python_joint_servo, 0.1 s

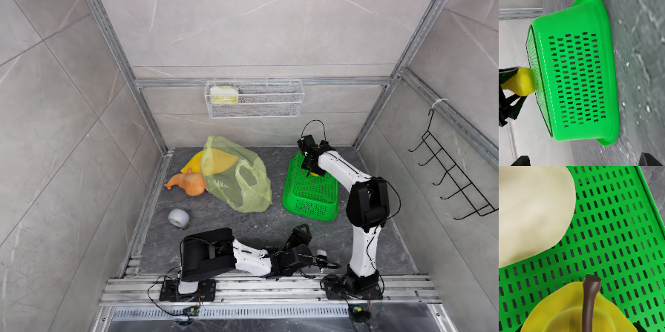R joints 17 119 101 -52 31 44, 480 -247 135, 44 -41 -80, -57 -82 10, 60. L joints -82 108 51 26 -44 69, 179 -132 105, 77 -52 -37, -30 22 -93, 67. Camera -123 76 883, 64 0 -77, -1 -100 0
right.servo_j([0.299, 2.073, 1.760, -0.907, 0.548, 0.773])
right.gripper.move(0.060)
left.servo_j([-1.424, 1.881, 0.891, 0.461, -0.773, 1.210])
left.gripper.move(0.067)

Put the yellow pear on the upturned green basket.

right.servo_j([0.311, 2.075, 1.756, -0.902, 0.578, 0.786])
right.gripper.move(0.055)
left.gripper.move(0.068)
